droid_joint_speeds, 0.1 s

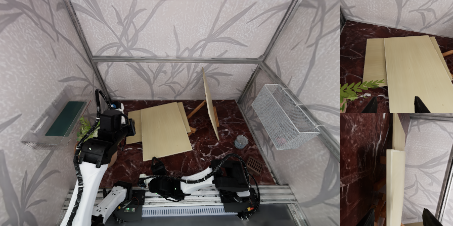R joints 89 118 63 21 63 -65, 157 150 97, 90 36 -26, 20 19 96, 54. L joints -13 51 77 -60 -6 -18, 245 266 350, 83 -8 -56, 4 -98 20, 40. Camera -144 94 876, 65 -3 -76, -2 -100 2

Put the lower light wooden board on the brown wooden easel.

[0.03, 0.09, 0.00, 0.08, 0.01, -0.06, 0.41, 0.00, 0.00, 0.00, 0.00, 0.00, 0.00, 0.57]
